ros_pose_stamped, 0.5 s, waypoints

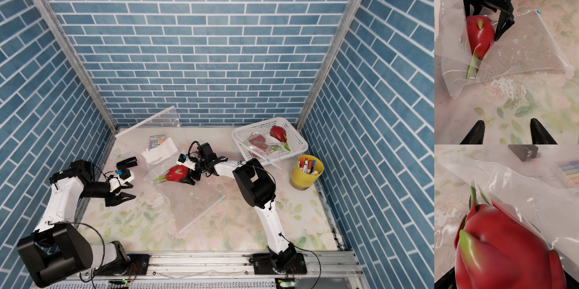R 390 101 45, 7 83 -55, 99 -11 -3, 93. L 231 280 164, 28 -64 -72, -90 -43 2, 50. Camera -126 -62 889, 64 0 -77, -1 -100 0
right_pose: {position: {x: 0.3905, y: 0.1006, z: 0.0453}, orientation: {x: -0.660, y: -0.583, z: -0.343, w: 0.327}}
right_gripper: {position: 0.0926}
left_pose: {position: {x: 0.2309, y: 0.2803, z: 0.1641}, orientation: {x: 0.785, y: -0.493, z: 0.312, w: 0.210}}
left_gripper: {position: 0.0504}

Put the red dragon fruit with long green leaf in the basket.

right_pose: {position: {x: 0.3948, y: 0.1011, z: 0.0464}, orientation: {x: -0.664, y: -0.579, z: -0.349, w: 0.320}}
right_gripper: {position: 0.0940}
left_pose: {position: {x: 0.2308, y: 0.2803, z: 0.1640}, orientation: {x: 0.785, y: -0.493, z: 0.311, w: 0.210}}
left_gripper: {position: 0.0498}
